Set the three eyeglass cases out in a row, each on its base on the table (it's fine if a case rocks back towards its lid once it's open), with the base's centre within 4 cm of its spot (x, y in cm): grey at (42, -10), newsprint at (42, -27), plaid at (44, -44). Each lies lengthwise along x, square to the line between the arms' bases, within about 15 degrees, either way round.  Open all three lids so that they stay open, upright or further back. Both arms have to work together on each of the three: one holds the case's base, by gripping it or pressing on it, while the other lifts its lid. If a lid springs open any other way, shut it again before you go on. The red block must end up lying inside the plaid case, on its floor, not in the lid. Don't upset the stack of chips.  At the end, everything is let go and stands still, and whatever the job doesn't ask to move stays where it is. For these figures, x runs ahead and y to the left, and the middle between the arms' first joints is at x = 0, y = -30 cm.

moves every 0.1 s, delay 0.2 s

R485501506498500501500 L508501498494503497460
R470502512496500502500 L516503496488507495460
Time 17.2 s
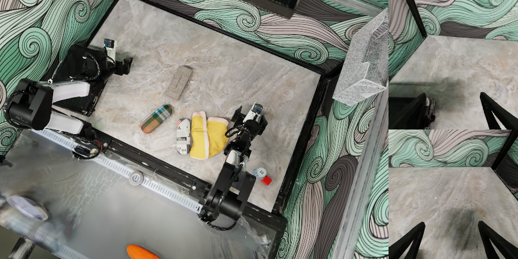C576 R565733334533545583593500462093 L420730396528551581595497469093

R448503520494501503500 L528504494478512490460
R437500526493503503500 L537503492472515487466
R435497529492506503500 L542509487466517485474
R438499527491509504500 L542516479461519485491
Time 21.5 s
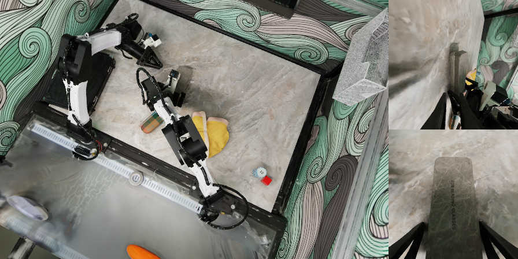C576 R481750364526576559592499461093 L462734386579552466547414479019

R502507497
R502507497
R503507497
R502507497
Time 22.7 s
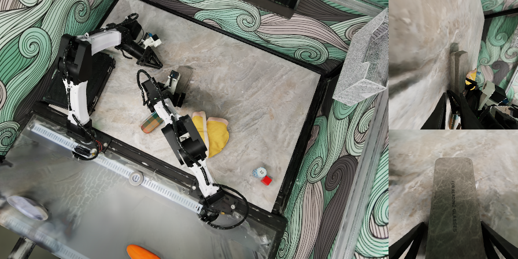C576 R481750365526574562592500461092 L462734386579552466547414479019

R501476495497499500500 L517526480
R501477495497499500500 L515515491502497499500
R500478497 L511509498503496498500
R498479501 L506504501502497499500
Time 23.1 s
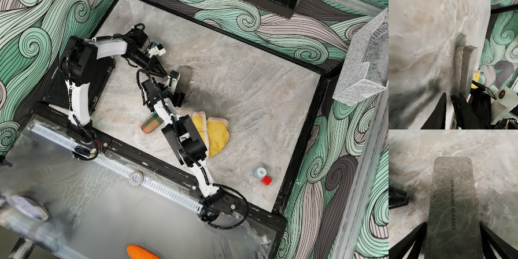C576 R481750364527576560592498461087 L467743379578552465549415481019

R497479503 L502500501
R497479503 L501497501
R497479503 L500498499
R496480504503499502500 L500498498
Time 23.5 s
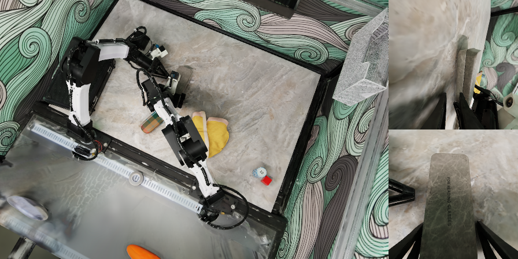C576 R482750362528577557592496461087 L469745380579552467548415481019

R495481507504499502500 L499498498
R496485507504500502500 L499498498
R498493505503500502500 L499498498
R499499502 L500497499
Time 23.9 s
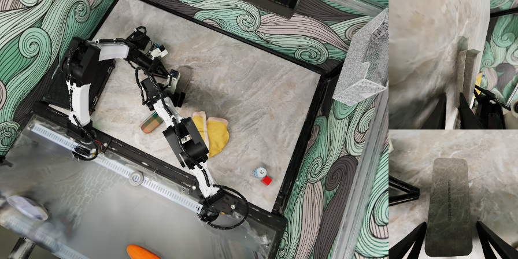C576 R481746362527577558592496462087 L469745380579552468548415481019

L500497499
L500497499
L500497499
R500502501 L500497499
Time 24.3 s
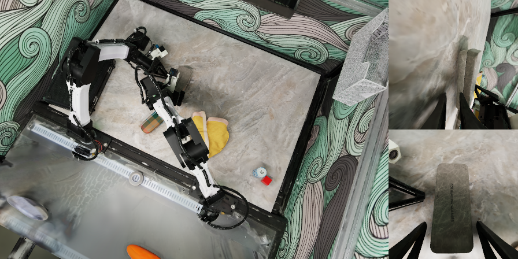C576 R481744363526577559593498462087 L469745380579552468549415481019

R500502500 L500497500
R501503499 L500497501
R501503498
R501503498
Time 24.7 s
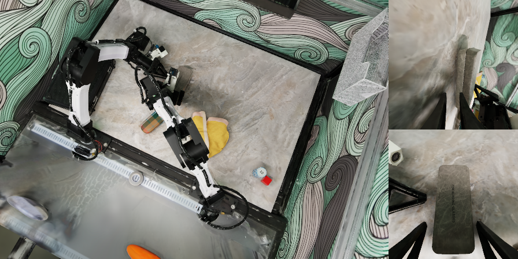C576 R481744364525576560593499462087 L469745379579552468548415481019

R501502499
hold
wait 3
R501501499499500499463
R501501499499500499463
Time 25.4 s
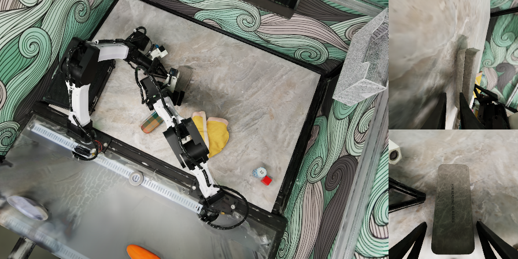C576 R481744363525576560593499462087 L469745379579552468548415481019

R501501499499500499480
R500501499500500500483
R500501499500500500483
R500501499500500500483
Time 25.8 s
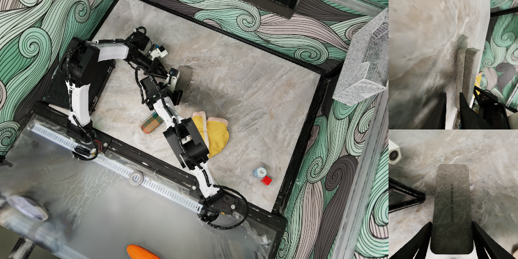C576 R481744363526576560593499462068 L469745379579552468548415481019

R501500499 L509500494
R500499499 L517500488
R500499500 L520500486
R499499500500499499490 L518502487
R498499501500498499490 L513504493
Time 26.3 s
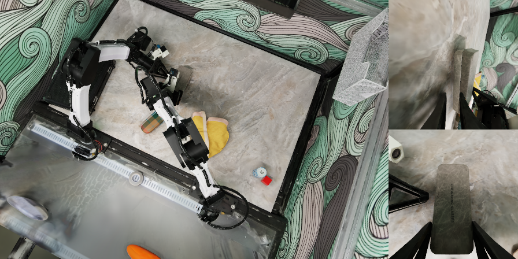C576 R481744363526576560593499462068 L472744378579552468548415480019

R496499502500496500490 L512504493
R496499502500496500490 L513504492
R494499503500495500490 L514504491
R492498503502494505490 L514504490
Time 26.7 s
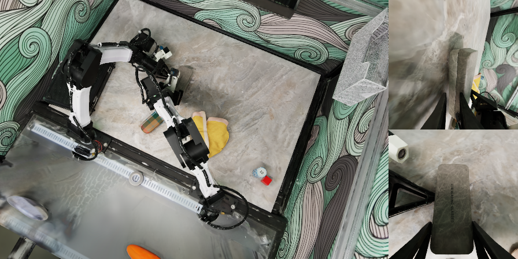C576 R482744363526576559592498462068 L475744377579553469550415482019

R490497503504493510490 L514503489
R490493503507493519490 L512503489501502498500
R488489504509493525490 L509504490
R488485505513493533490 L507504491
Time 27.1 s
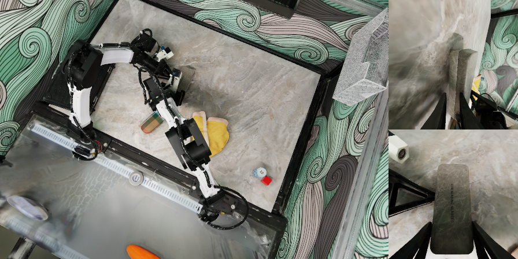C576 R484744363524576560593500463068 L477743376579553469550415482019

R486482506515494539490 L504505492
R486480506516495544490 L502505493500501500500
R486478507517495546490 L500505494500501502500
R488479507517497547490 L500503495501501507500
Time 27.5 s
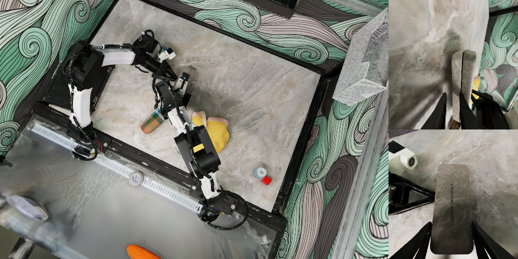C576 R486743361505573568591525466068 L479743375580552469548415480019

R489479506517498546490 L499502495503501511500
R491481505516499544490 L499501496506501517500
R493483504515500542490 L501498495508502520500
R494486503513500536490 L501498495509502522500
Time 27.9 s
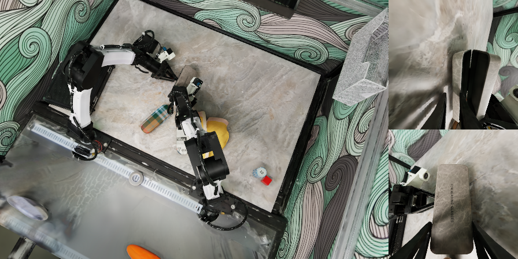C576 R487740361481559579575561473068 L478744375577557471554418479019

R494489502511500531490 L500499495509502522500
R495492502509500523490 L493502502509500522500
R494493503507499519490 L492503503508499520500
R493495503505499514490 L492504503506500517500
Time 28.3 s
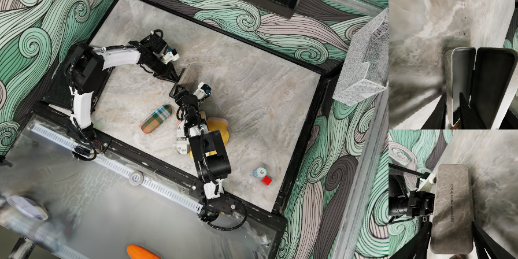C576 R488738360469542586553582479068 L481744373563573475567432471019

R493496503504498511490 L492504503505499513500
R493497503503498509490 L492504503502499509500
R493497503503497507490 L493504503501499506500
R493498503502497506490 L494503504500499505500
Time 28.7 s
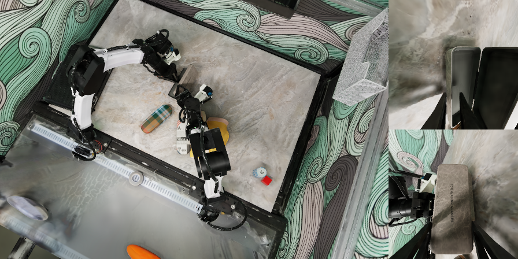C576 R488737360467536588544588481068 L481744373553583481576444467019

R494498502502497505490 L495502504500499504500
R494498502502497504490 L496501506500499503500
R495498502502497503490 L497502506
R496498501502498502490 L498502504
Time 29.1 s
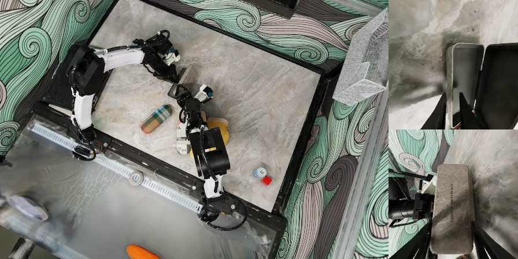C576 R488737361466534588541589481068 L479744372550584481578447467019

R496498501 L500503502
R497498501 L501503501
R499498501 L501503501
L501503500
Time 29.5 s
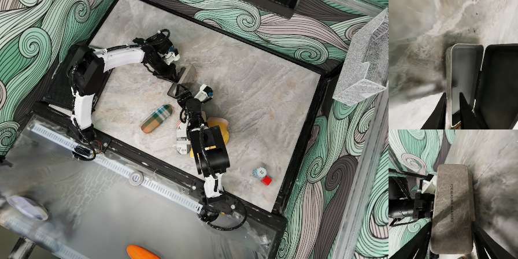C576 R487737361465532588539590483068 L479744373548586481579448467019

hold
hold
hold
R503500499500500500517 L501502500500500499486
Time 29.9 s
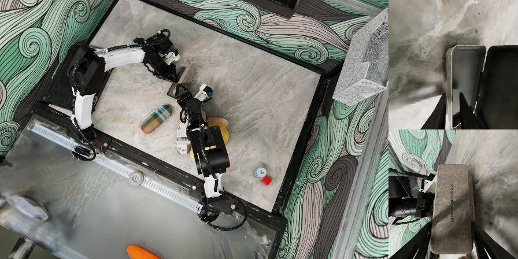C576 R487737361464531588539591484068 L479745373548586481579448467019

R507500497500501500517 L501503500500500499487
R511499493500501500514 L500502500500501500495
R518499490 L497502500501500502500
R523497485499503499500 L495502500501500503500
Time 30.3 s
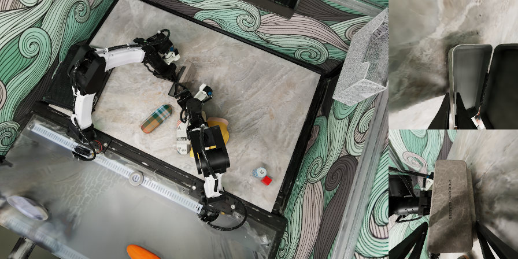C576 R486736361462531587538591485083 L479745374549585481579448466008

R524489483501503499500 L493502501502500505500
R516479477502503498500 L486500506504500510500
R508475472502503498500 L479499511506500514500
R500468468501503497500 L466499520507499518500
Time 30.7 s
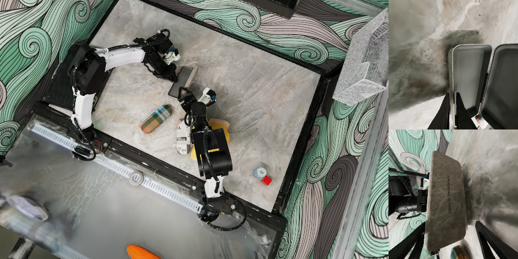C576 R491737356461532586537591483083 L479745374548586482578449465008

R496465467500503497500 L455500526508499521500
R494463472498503497500 L446500531507499519500
R498467478495505497500 L442500533506500518500
R504484485492507496500 L442500531504501513500
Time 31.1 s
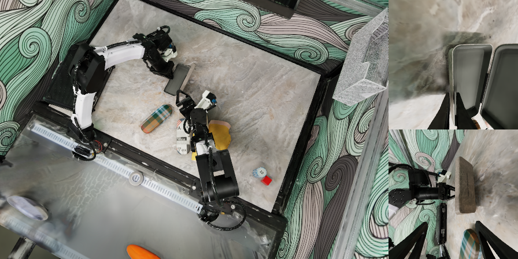C576 R488722348459526587537593490083 L473745380537592487584461462008

R506495492492507496500 L444500529502502510500
R509505496493507496500 L449501526501502507500
R510508498494506496500 L453502523500502506500
R509504499496506497500 L464502516500503505500
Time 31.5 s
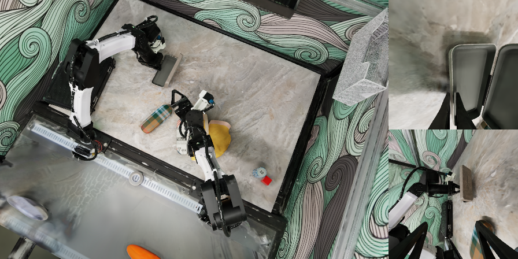C576 R485713343458527587537592489083 L458745391529595492587470461007

R508499500498505497500 L472502510500503505500
R508497501500505498500 L481502503499502505500
R508495501501505498500 L486501500499501505505
R506495501501504498500 L488501499499501505500
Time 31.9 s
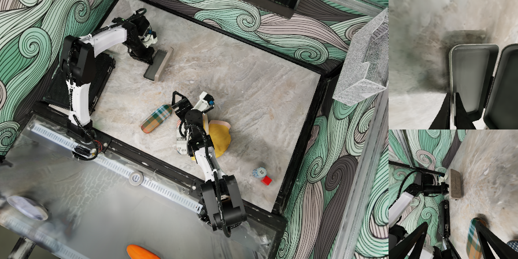C576 R486716342460531586538591484083 L449745397529595492587471460006

R504496501501503499500 L488502499499500505500
R502498501 L488501499499500505500
L488501499499499505500
L489501498499499504500
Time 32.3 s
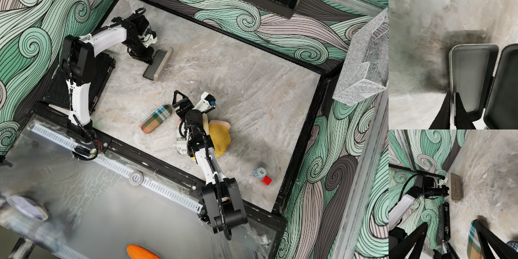C576 R488715343463531588538591484083 L449745397528596492586471458006

L491501497499499504500
L493501497499499503500
L493501497499499503500
L493501497499499503500
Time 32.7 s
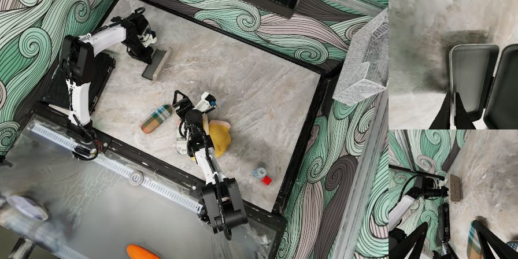C576 R488715343464531588539591483083 L448745398527596492586472458006

L493501497499499503500
L493501497499499503500
L494501497499499503500
L494501497499499503500
L494501497
L495501497
L496501497
L497501497
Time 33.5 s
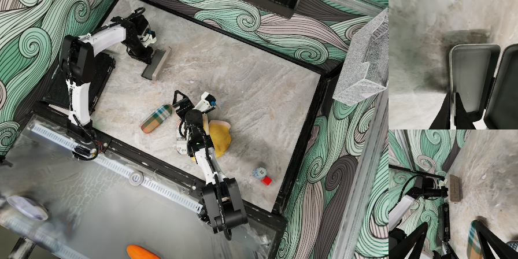C576 R488715343464531588539591483083 L447745398526596492587473458006

L497501497
L498501498
L499501498
L500501498
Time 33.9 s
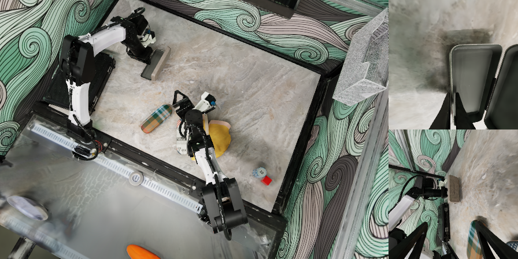C576 R488715343464531588539591483083 L446745398525596492587474458006

L501501498
L501501498
R511508508494496495460 L501498498499500499540
R522516516489492490460 L500496498499500499540
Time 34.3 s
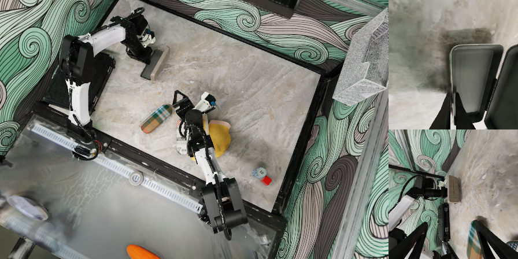C576 R488715343464531588539591483083 L446746398524597492587474459005

R540528527481486484460 L504488502501501497540
R551544530474481480473 L507482507503501496531
R556554522471475486481 L507472509504502495523
R555558512470471494494 L507464512505502494508
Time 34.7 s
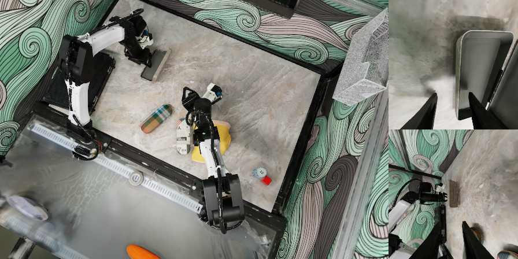C576 R497715352463540584547586480030 L443746395520597488589477461059

R556555501473471503500 L509453516506502492500
R554548497476471510500 L513446517508503490500
R547537490483475516500 L525446500509516486500
R541528487488479522500 L535450481509529482500
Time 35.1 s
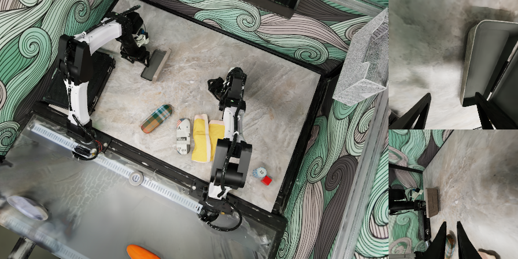C576 R521727364454560565559576471018 L438741395516598485591480464075

R525521481490484522500 L543454466509540479500
R514514482492488520500 L550459458508546477500
R499508481493491515500 L552462456508548476500
R492503483495494512500 L552463457508548475500
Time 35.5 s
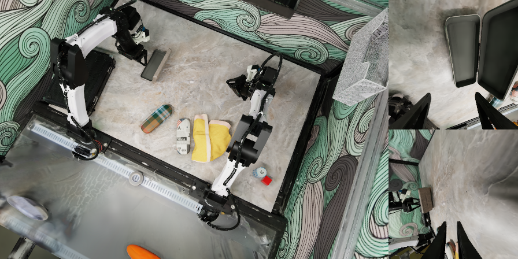C576 R539735366438558552553581474018 L440730389518597484580476445075

R490503485495496509500 L550465456507548473500
R493504488495498508500 L551467455507548472500
R494505490495499507500 L551472454506548471500
R495505491495499507500 L551476453506547469500
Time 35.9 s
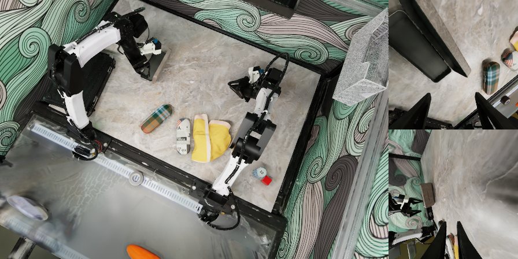C576 R539735364432555549550583476018 L447724376520595477550470419075

R495505492495499506500 L551479452506547468500
R497506494496500504500 L551480452506546467500
R499503497497500502500 L554480453506546465500
L555480453505546464500
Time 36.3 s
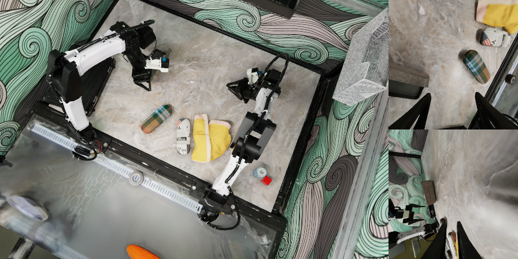C576 R537736362428553546546585474018 L454722358521592466501465406075

L555481452504546464500
L554481451504546463500
L553485450502546463500
L553489448501545462500
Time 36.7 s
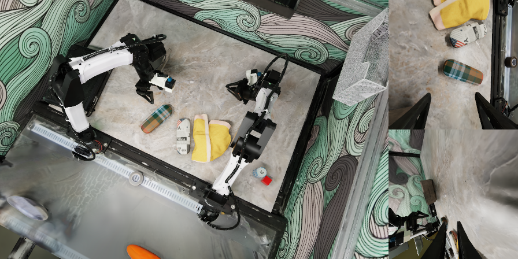C576 R537736362427552545545585472018 L462721344520588457456469416075

L553495447499544461500
L553503445497543461500
L553509444496543462500
L554511443495543462500
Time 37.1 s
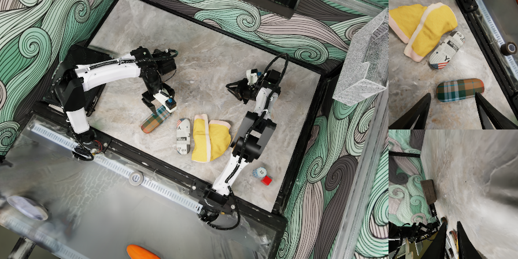C576 R537736362427552545545585473018 L470722329519585450420484442075

L552509446494540463500
L549505449493538464500
L544499460493530467500
L541493468493523470500
